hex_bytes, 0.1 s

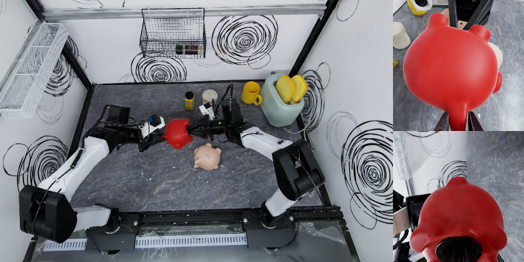R -30 713 423, -97 26 3, 26 97 0, 9. L -139 708 389, 78 58 26, 31 2 -95, 21. Camera 915, 0 86 51, 100 0 0

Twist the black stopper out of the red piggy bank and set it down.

7F28067FB7F97F4809E78800800800800800800FFF
